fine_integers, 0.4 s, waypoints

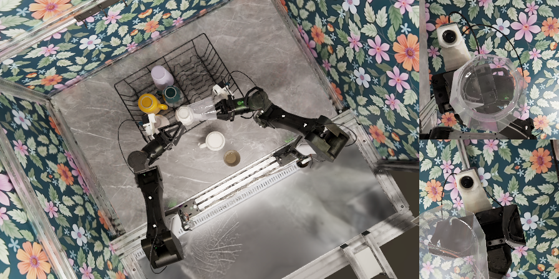R 302 -25 246, 26 96 5, -26 12 -96, 6. L 305 91 285, 22 -98 -1, 2 -1 100, 93. Camera 170 44 1216, 5 -2 -100, -48 -87 0
30202,-2522,24575,-14587,4132,145,563,30519,9107,28496,15717,1910,1581,9343

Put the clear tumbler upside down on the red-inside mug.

30173,-2520,24575,-14587,4118,151,0,30915,7260,28493,15716,1938,1608,9271
